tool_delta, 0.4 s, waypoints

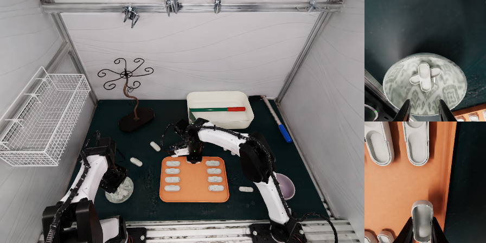R 61 817 457, 1 100 1, 4 -1 100, 23. L -260 779 311, 0 100 -1, 44 0 90, 37. Camera 865, 1 76 65, 100 -1 0

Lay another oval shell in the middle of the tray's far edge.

R501498511501500496494 L501499508499500484501
